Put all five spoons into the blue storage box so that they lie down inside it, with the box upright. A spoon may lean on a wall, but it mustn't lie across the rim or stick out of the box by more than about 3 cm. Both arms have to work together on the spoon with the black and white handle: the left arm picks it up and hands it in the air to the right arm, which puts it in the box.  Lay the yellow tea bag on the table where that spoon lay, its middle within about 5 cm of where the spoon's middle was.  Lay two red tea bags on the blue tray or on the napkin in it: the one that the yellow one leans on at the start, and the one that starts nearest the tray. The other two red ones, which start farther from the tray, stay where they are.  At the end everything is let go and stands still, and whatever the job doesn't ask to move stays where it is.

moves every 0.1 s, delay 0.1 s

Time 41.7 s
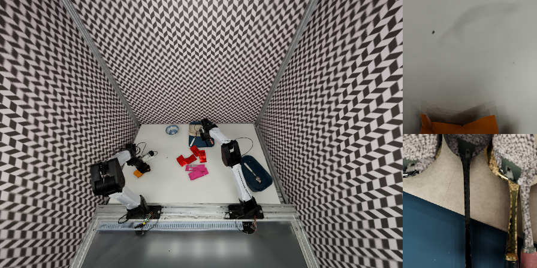C551 R503717416486591539596502529031 L390719351515598514573499432077

R498512502 L495477508505500502500
R499513502 L495477508505500502500
R499511502 L496478507505500502500
R498509503 L496478506505500502500
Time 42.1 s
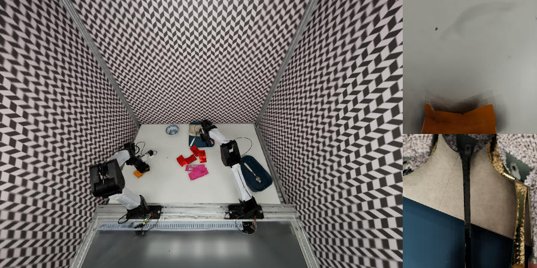C551 R502720416487591538596502530031 L390717351515598514573499432077

R498508503502498499500 L496478506505500502500
R498508503502498499500 L495478507505500502500
R499510502 L496478507505500502500
R500513499 L496478507505500502500
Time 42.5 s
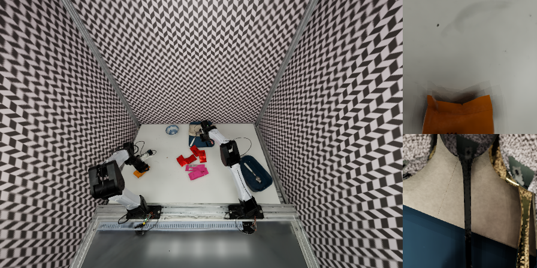C551 R502722417486591540596501530031 L389715350515598514573499432077

R501516497 L496478506505500502500
R502518495 L496478506505500502500
R503520493498498498500 L496477506505500502500
R500500500500500500500 L500500500500500500500
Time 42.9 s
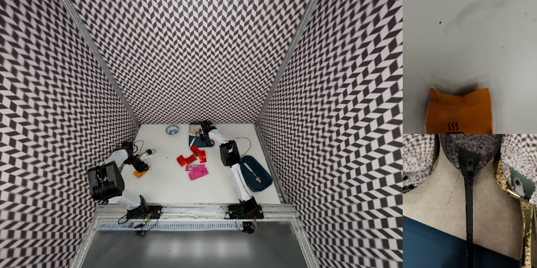C551 R501722419485589543596501530031 L389712350515598514573499432077

R500500500500500500500 L500500500
hold
hold
hold
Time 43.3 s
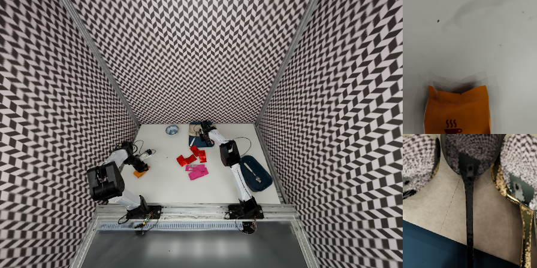C551 R501722419485589544596501530031 L389712349515598514573498432077

L499499502
R500501499500500500468 L499499502
R500501499500500500468
R500501499500500500488
hold
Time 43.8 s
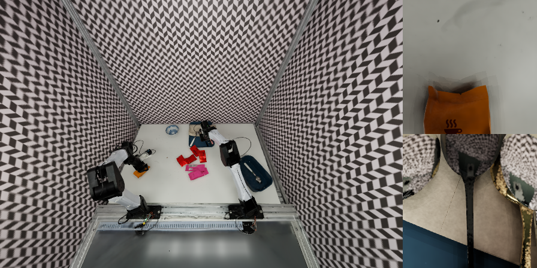C551 R501722419485589544596501530005 L389712349515598514573498432077

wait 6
R500494500
R499487502
R498472504
R497457508
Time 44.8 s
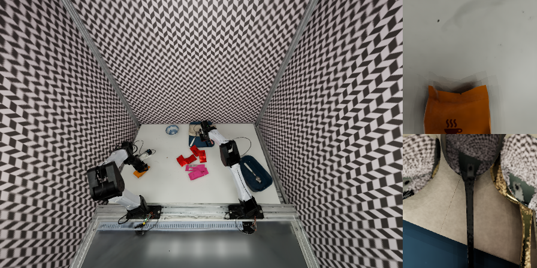C551 R501721419485589544596501530005 L389712349515598514573498432077

R504446493
R513444472
R527450450495499498496
R531436449
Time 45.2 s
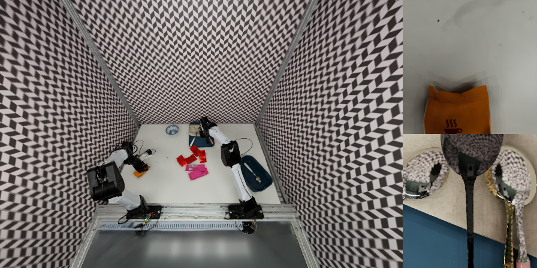C551 R502712416487590541596501530005 L389712349515598514573498432077

R521436472505498502496
R520446480507498503496
R522463482506497503496
R532478472502497501496
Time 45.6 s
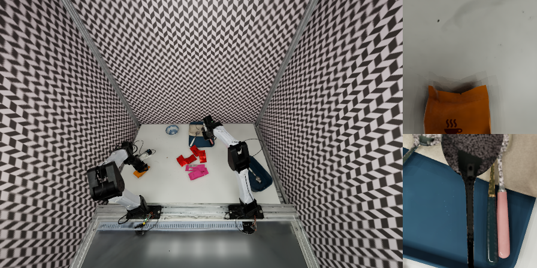C551 R509699402487591540595500531005 L389712349515598514573498432077

R526477481503497502496
R524470486506496503496
R522468485507495504496
R527471476506494504496
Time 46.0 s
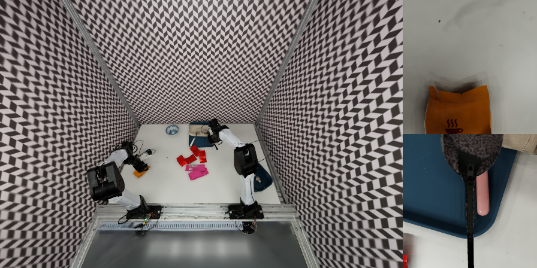C551 R518699394489592537595499531005 L389712349515598514573498432077

R522473483506495504496
R523473484506495503496
R522475483506495503496
R527478475504494503496
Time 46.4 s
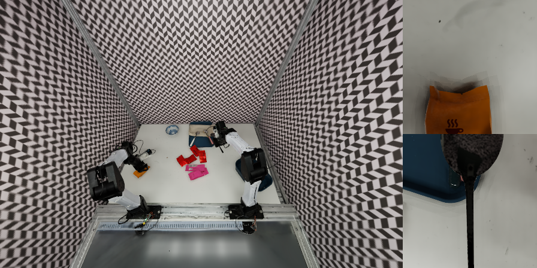C551 R526696386487592537594500533005 L389712349515598514573498432077

R522477480505495503496
R522476481505495503496
R522479478504494503496
R527481472503494503496
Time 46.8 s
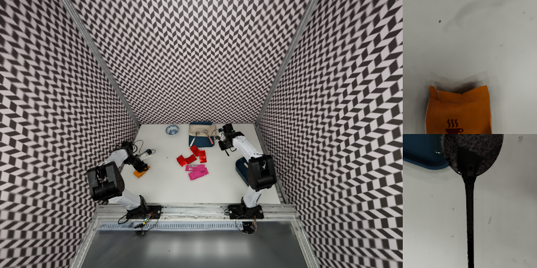C551 R535694378486592537594500535005 L389712349515598514573498432077

R522482478503494502496
R522482477503494502496
R522483474503493502496
R526486467501493502496
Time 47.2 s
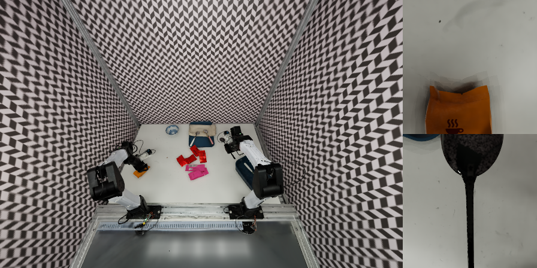C551 R544693371485592537593500537005 L389712349515598514573498432077

R521485473502494502496
R520485474502493502496
R520487471501493502496
R524488465500493503496
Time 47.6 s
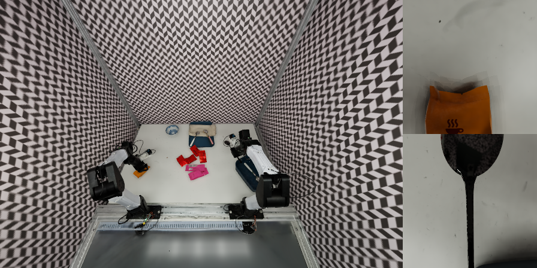C551 R553691361485592537592500539005 L389712349515598514573498432077

R519487471501494503496
R518487471501492503496
R518489469501491502496
R521490464500491503496
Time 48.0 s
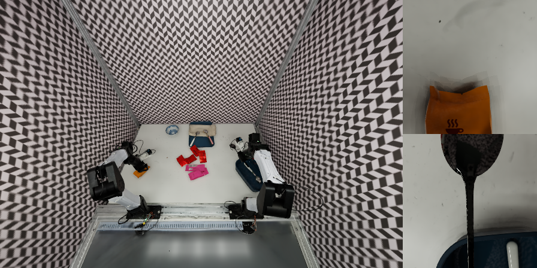C551 R561690354484592536592500540005 L389712349515598514573498432077

R516490469500493502496
R514489470501491503496
R515491468501491503496
R519491463500491504496
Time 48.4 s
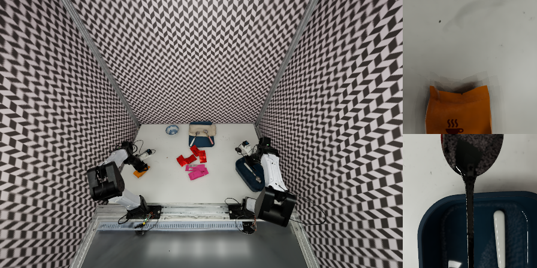C551 R571689346484592535591499542005 L389712349515598514573498432077

R513491470501492503496
R508500472501490503496
R508509473502490503496
R511516470502491504496
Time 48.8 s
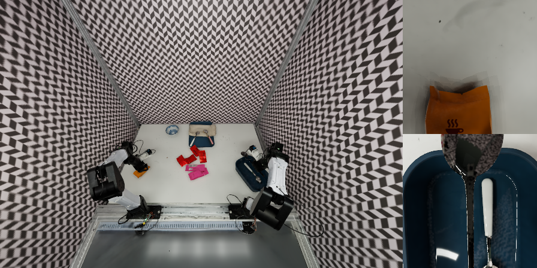C551 R580691336484593533589500545005 L389712349515598514573498432077

R507524479502493503496
R499529490504492503496
R494532499505493503496
R496524504506495502496
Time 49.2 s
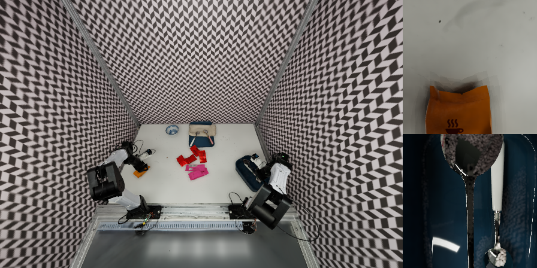C551 R583701329481594530588503547005 L389712349515598514573498432077

R499519508506496501496
R500515509507497501496
R499514508506498502496
R497512506505498503496
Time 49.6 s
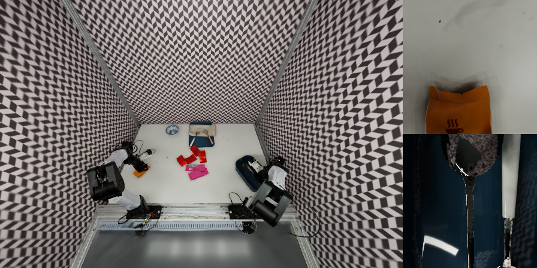C551 R582710329481594530587502549005 L389712349515598514573498432077

R497508507505498503496
R497506506505498503496
R497504505505499503496
R496504505504499503496
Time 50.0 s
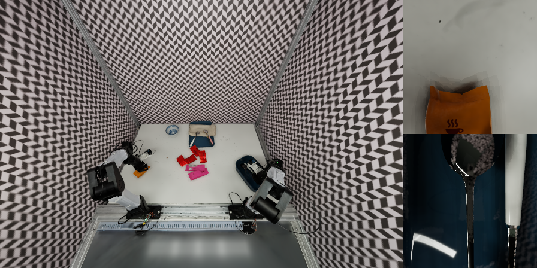C551 R583715329482593531587501549005 L389712349515598514573498432077

R495503505504499503496
R495504504503499504496
R496502503503499504496
R495499502503499504496
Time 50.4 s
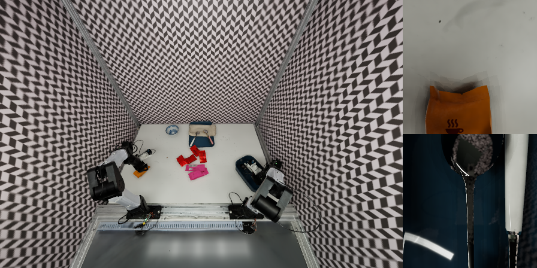C551 R583717330482593532587500549005 L389712349515598514573498432078

R495497502503499504496
R494495502502499504496
R494495501502499504496
R494495501502499504496
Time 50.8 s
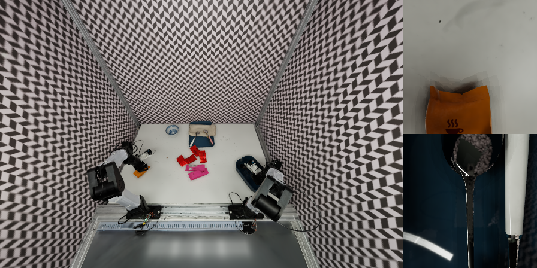C551 R583718330482593532587500549005 L389712349515598514573498432078

R495495501502499504496
R495495501502499504496
R494495501502499504496
R494495501502499504496
R495495501502499504496
R495495501502499504496
R495495501502499504496
R494495501502499504496
R494495501502499504496
R494495501502499504496
R495495501502499504496
R495495501502499504496
R495495501502499504496
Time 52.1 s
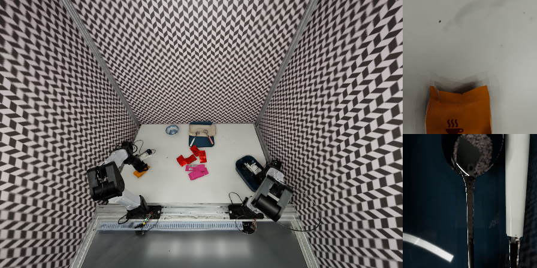C551 R583718330482593533587500549005 L389712349515598514573498432078

R494495501501499504496
R495495501501499504496
R495495501502499504496
R495495501502499504496
R494495501501499504496
R495495501501499504496
R495495501501499504496
R495495501501499504514
R495495501502499503513
R495495501502499503511
R496496501
R497496500
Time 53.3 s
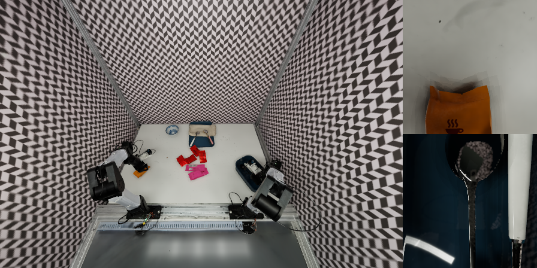C551 R582718330480592533587500550016 L389712349515598514573498432078

R497496500
R498484500
R498471500
R497449503
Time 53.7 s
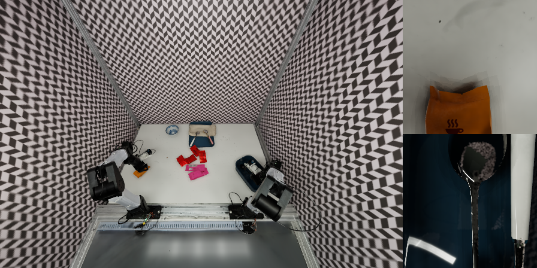C551 R582717330479592533587502550016 L389712349515598514573498432078

R496433505
R482436515500501502500
R468447522498503504500
R460471525495505505500
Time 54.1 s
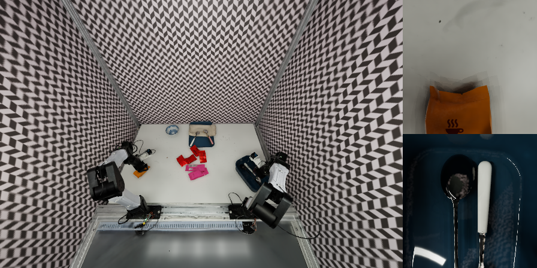C551 R582698336482591537586496552016 L389712349515598514573498432078

R466487525495508504500
R474496527495511502500
R487498521497511500500
R489496527500510499500
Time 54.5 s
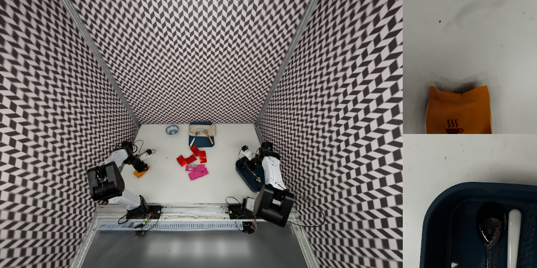C551 R568695344476592532585504552016 L389712349515598514573498432078

R488494533502510498500
R481495540502508498500
R488494533503507498500
R489494533504509497500
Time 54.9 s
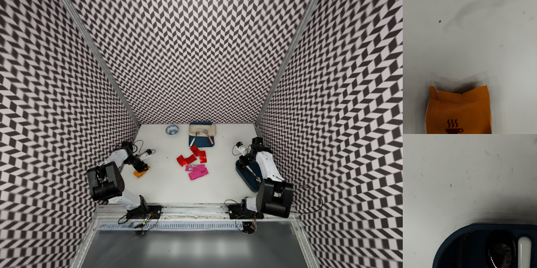C551 R561696351477593530587505549016 L389712349515598514573498432078

R487493536504509497500
R480494542504508498500
R487494534504507498500
R488494534504508498500
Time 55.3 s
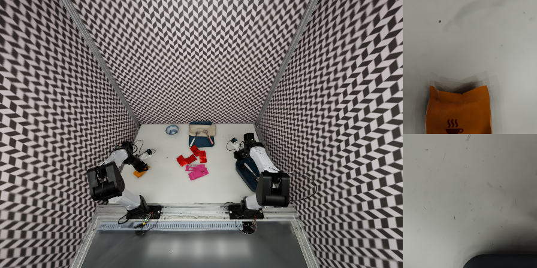C551 R554697361479593531589505545016 L389712349515598514573498432078

R486493536504508498500
R479493544504507498500
R485494535504506498500
R486494534504507498500
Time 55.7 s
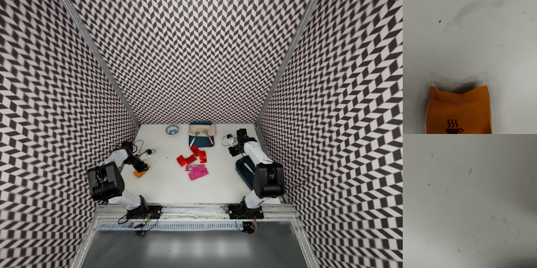C551 R548698369481593531590504543016 L389712349515598514573498432078

R484494535504507498500
R478494542504507498500
R484495533504506499500
R485496532503506499500
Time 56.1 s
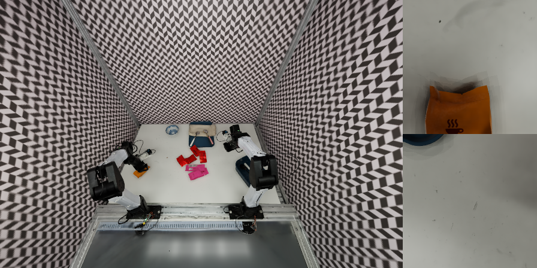C551 R541698378482593532591503540016 L389712349515598514573498432078

R484495534503507499500
R477494542503506498500
R483496530503505498500
R484498527501506498500
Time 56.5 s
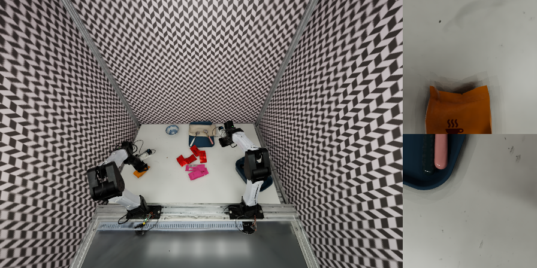C551 R534699388483592534593503538016 L389712349515598514573498432078

R484498528501507498500
R478498538502507498500
R483499527502505499500
R484502525500505498500
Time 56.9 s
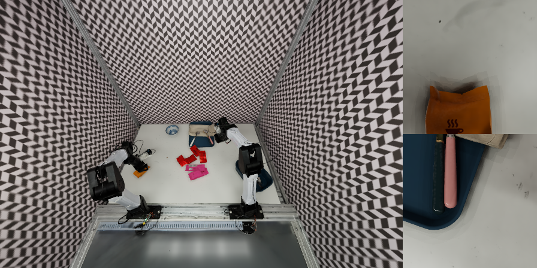C551 R527699398484592536594503535016 L389712349515598514573498432078

R485504527500506498500
R481504535501506498500
R485506524500505498500
R491511516499504498500
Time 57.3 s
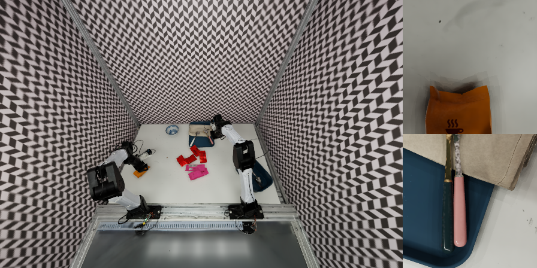C551 R520701407484592536594503533016 L389712349515598514573498432078

R497512512500504498500
R498512513501504498500
R497512513502504498500
R496509514503503498500
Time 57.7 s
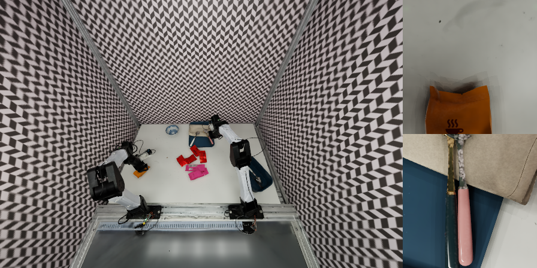C551 R519706409485593534595504531016 L389712349515598514573498432078

R496505515503503498500
R496502516504502499500
R497502515504502499500
R498504512503502498500
